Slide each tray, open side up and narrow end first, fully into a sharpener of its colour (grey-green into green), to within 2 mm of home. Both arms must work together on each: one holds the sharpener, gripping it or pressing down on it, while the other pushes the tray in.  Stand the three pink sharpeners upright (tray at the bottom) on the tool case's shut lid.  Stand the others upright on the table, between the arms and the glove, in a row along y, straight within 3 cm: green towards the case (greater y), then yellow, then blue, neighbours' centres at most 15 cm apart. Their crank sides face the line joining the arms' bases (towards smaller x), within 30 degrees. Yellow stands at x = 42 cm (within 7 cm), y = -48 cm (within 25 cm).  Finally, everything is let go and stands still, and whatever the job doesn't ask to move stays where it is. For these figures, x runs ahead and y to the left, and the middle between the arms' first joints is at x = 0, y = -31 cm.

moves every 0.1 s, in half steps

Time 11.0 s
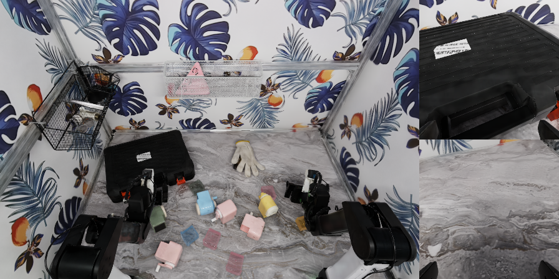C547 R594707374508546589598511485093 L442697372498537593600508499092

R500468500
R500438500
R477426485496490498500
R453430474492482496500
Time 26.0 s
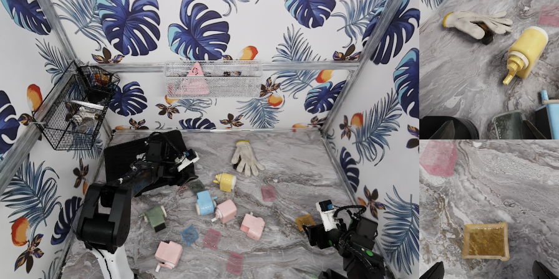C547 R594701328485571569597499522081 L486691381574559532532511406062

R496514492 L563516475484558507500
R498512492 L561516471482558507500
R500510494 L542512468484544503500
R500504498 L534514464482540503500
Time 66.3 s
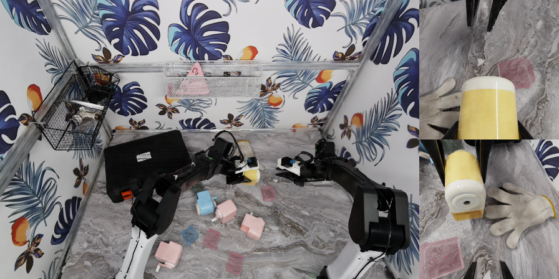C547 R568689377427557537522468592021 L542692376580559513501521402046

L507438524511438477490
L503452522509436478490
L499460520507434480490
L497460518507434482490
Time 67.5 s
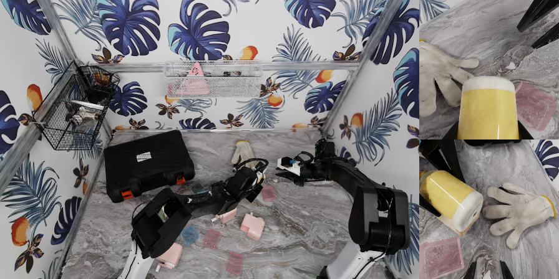C547 R568689377427557537522468592021 L546695371552556564572511431046

L471474513498428492490
L473478515498428492490
L471496513494428496490
L466516508490428502490
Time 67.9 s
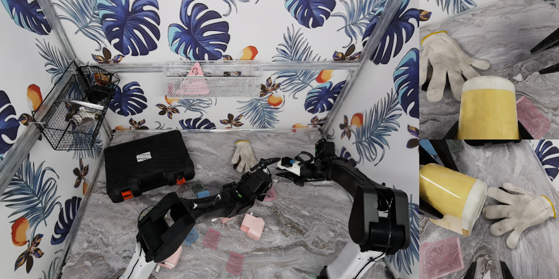C547 R568689377427557537522468592021 L548691370537556574588504453046

L460526502488430503490
L456526498488430505490
L454524496488430505490
L454524494488430505490
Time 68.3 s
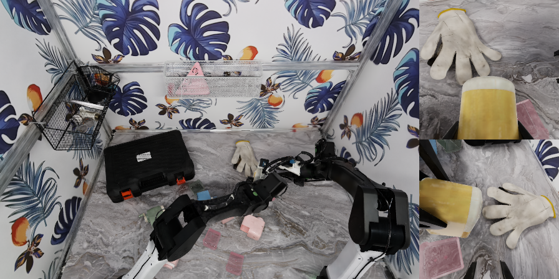C547 R568689377427557537522468592021 L549694369518563575598498478046

L452532496494444508490
L448538496497458512490
L446540499501470516490
L456528504505476514490
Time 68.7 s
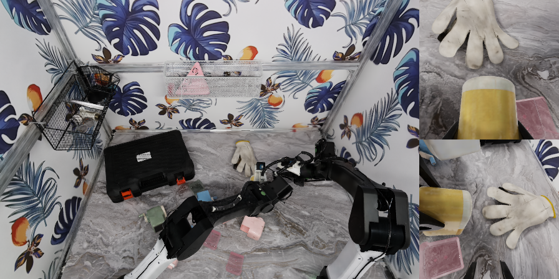C547 R568689377427557537522468592021 L547699367507569572600498493046

L466514508510480510490
L471506511512484511490
L475504511514486511490
L475508511514488511490
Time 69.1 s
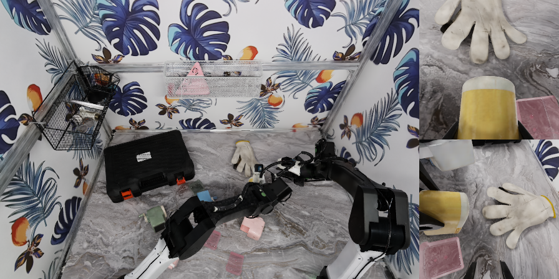C547 R568689377427557537522468592021 L546703367503570571600498497046

L475508511514488511490
L475504511514490511490
L475502511514490511490
L473502511512490511490
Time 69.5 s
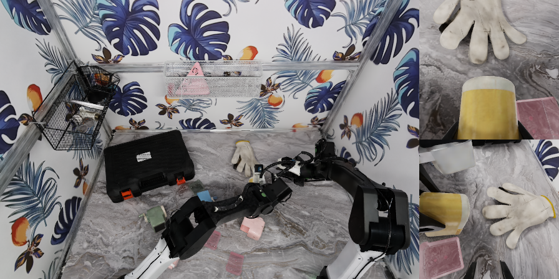C547 R568689377427557537522468592021 L547703367504569572600497497046

L474502509511490513490
L472502509511490513490
L472504509511490513490
L474504509511490513490
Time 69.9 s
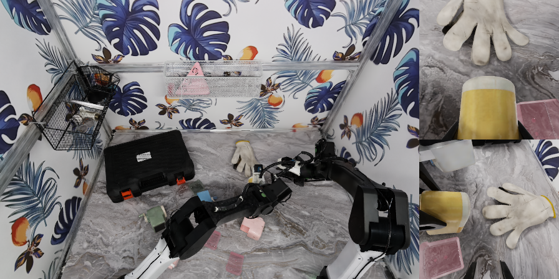C547 R568689377427557537522468592021 L545703368502568573600499499046

L478502507510492510490
L486500505508494506490
L490498502504496504490
L496496502
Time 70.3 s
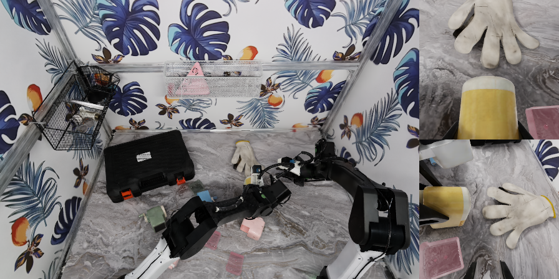C547 R568689377427557537522468592021 L543704368497566575600503502046

hold
hold
hold
hold
L502504498
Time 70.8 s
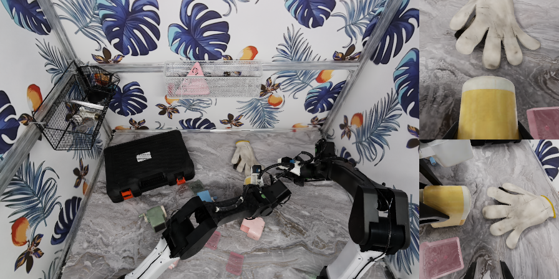C547 R568689377427557537522468592021 L543703368497565576600503502046

L502508498
L502512500
L502514500
L502512500
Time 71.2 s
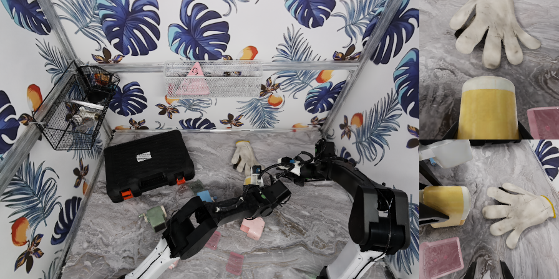C547 R568689377427557537522468592021 L543704368497565576600503502046

L502512498
L502512498
L500512498
L500512498
L500512498
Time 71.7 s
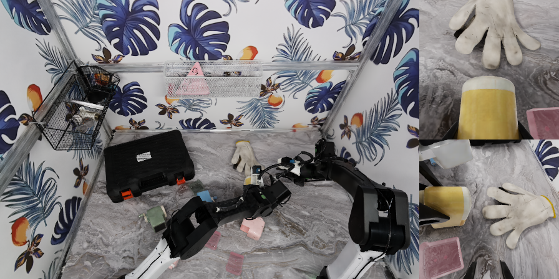C547 R568689377427557537522468592021 L543704369497565576600502502046

L500512498
L500512498
L500510498
L500510496
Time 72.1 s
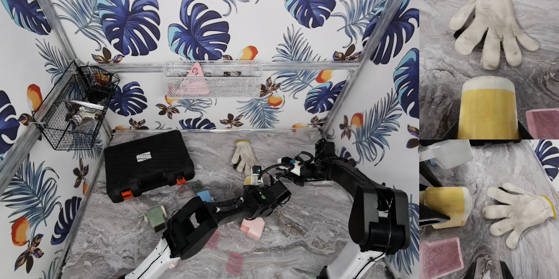C547 R568689377427557537522468592021 L543704369497565576600502502046

L498510496
L498510496
L498510496
L500504498
L502498498
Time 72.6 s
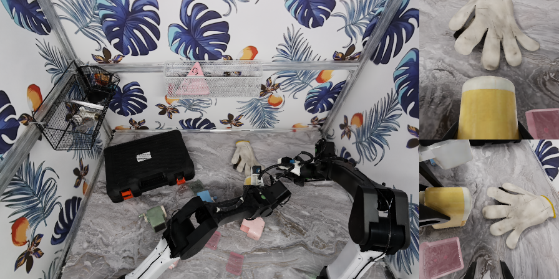C547 R568689377427557537522468592021 L543704369497564576600502502046

L502496498498502502507
L502494500
L502494500498502502509
L502492500
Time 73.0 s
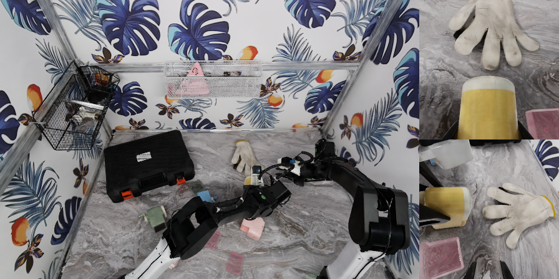C547 R568689377427557537522468592021 L543704369497564576600502502046

L502490500498502502514
L502488500496502502505
L504484500498502500520
L508472504500500498516
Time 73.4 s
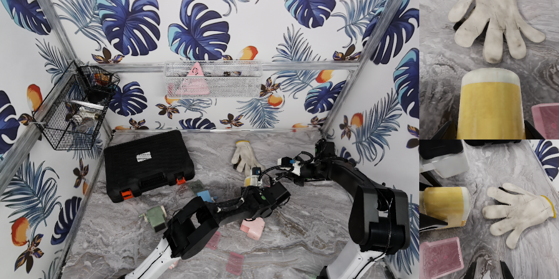C547 R568689377427557537522468592021 L542706368496567574600505502066

L510466506504500496511
L510464508504500494500
L507440484504500494500
L508412462504500494500
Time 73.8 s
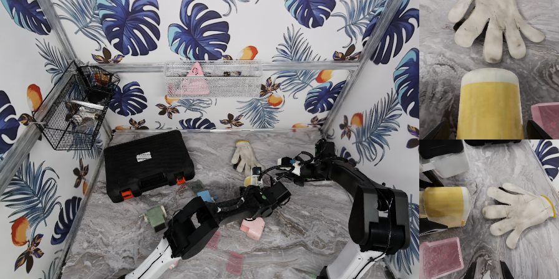C547 R568689377427557537522468592021 L543706367495567574600506501071

L501402438500504496500
L496390424496506494500
L486384423494506490500
L474404423490506490500
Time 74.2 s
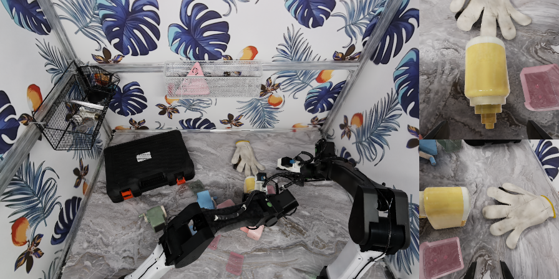C547 R568689377427557537522468592021 L543699355497570571600508496071

L466432418484508493500
L464452414480510495500
L477456439486508495500
L479454435486510493500
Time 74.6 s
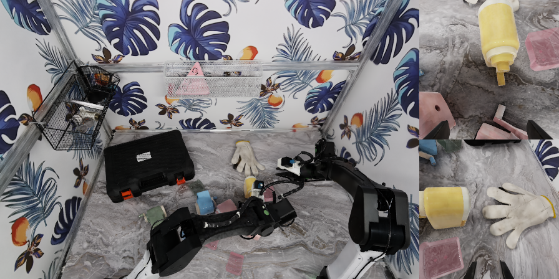C547 R568689377427557537522468592021 L538698343499577564599509490071

L477450431484510491500
L470450418482512493500
L481446437486508489500
L481452435486508491500
